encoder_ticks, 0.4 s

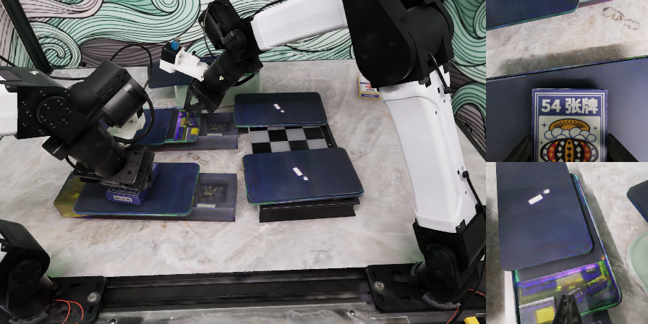R joints 39 124 95 -24 -24 -27, 381 94 93, 17 66 -73, 96 -26 -1, 0. L joints -41 62 35 -44 -12 -27, 189 184 76, 40 -6 -92, -22 -98 -2, 61. Camera -218 -13 508, 71 -1 -70, -3 -100 -2
2491,3464,3125,1778,1773,1739,0,1577,2749,2449,1550,1907,1742,61

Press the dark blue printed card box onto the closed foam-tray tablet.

2491,3464,3125,1778,1773,1739,0,1555,2727,2416,1609,1887,1731,49
